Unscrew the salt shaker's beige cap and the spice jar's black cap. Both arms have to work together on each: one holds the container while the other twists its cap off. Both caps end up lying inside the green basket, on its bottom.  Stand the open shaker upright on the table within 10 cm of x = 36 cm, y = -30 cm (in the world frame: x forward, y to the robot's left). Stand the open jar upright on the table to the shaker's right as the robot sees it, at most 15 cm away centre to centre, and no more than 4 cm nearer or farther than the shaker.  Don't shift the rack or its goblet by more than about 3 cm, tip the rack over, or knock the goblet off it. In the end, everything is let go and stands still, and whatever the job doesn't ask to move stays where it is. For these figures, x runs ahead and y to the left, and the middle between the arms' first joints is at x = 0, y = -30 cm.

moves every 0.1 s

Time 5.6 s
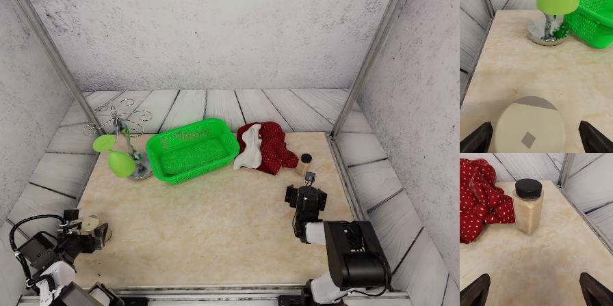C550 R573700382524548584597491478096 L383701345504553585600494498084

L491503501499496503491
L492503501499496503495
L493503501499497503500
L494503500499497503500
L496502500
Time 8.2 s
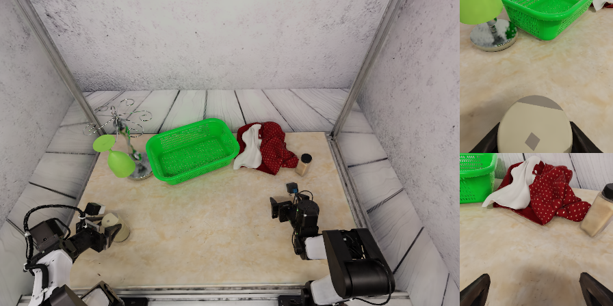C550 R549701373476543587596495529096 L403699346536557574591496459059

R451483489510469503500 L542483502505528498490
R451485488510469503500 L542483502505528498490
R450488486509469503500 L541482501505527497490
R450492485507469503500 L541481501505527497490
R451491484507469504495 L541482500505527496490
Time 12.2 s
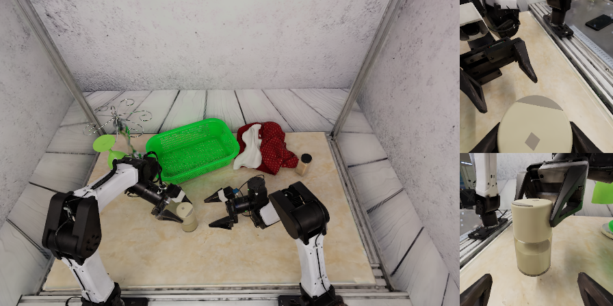C550 R482691349404509473473499596091 L469687345581552473470498405059

hold
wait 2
R487500497500493501500
R474499494499486503500
R464499490499485503500
R463499485498489502500
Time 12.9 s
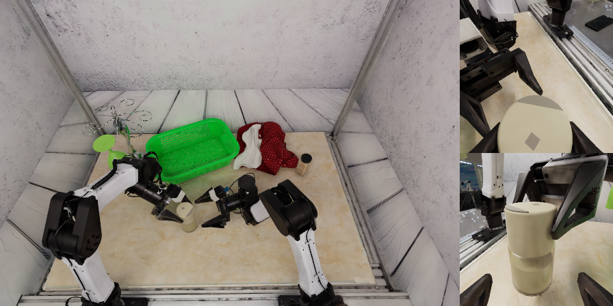C550 R473692348408506462462498592091 L469687345581552473470497405059

R472497485498494501500
R479496490
R486498497
R490500501499503499500
R494501504499503499500
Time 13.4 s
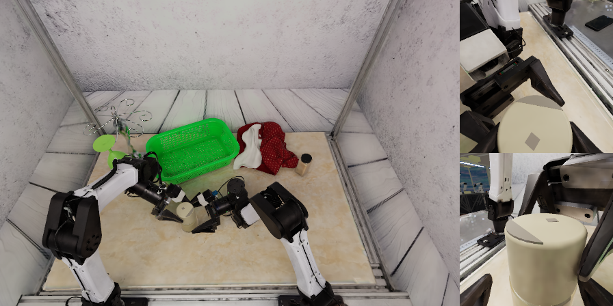C550 R466691343410505456456498590091 L469687345581552473470497405059

R496502504499503499500
R498501505499503499490
R498502504499503499490
R499502504499503499494
R499502504
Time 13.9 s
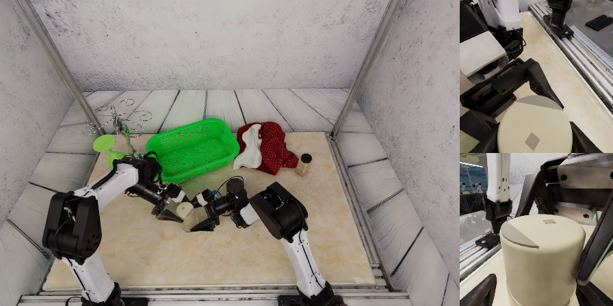C550 R465691343410505457457499590082 L469687345581552473469498405059

R499502503
R499501502
R500501501500501500491
R500500500501500500491
R500500499501500500495
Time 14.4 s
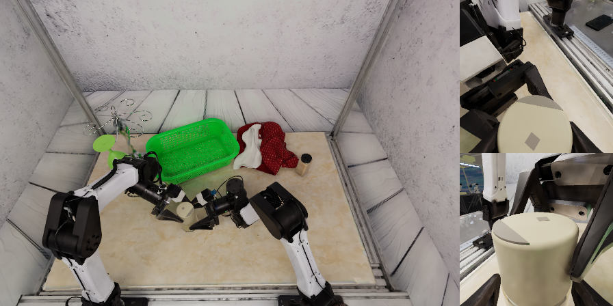C550 R465691344409506459458500591073 L469687345581552473469498405059

hold
hold
R501498499
R501498499500500501460
R501498499500500501460
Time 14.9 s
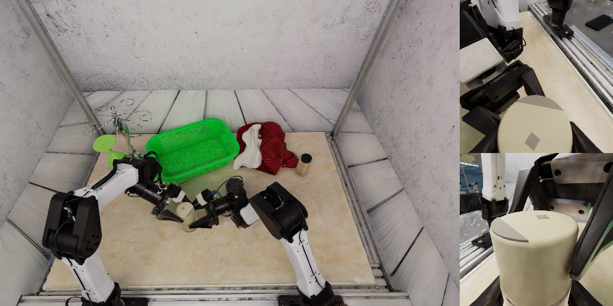C550 R465692344409506459459500591062 L469687345581552473469498405059

R501498499500499501460
R501498499500499501460
R500498499500499501460
R500499500501508501490 L499500500500491500490
R500499500501517500490 L499501500500483500490
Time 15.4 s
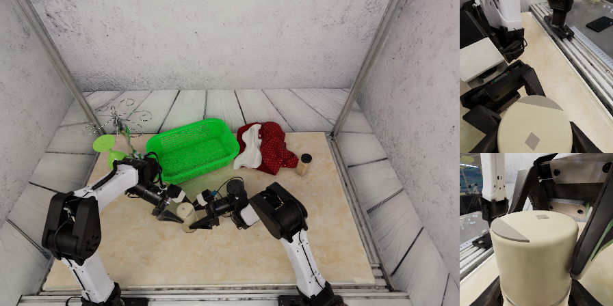C550 R465693343408506460460501592062 L469688344582552474472496404059

R500497501502524501490 L499499502501476501490
R499491508503530501490 L499493508502471501490
R499488516503533501490 L500490515503468501490
R499490518503534501490 L500492518502467500490
R500491519503535501490 L500493519502467500490
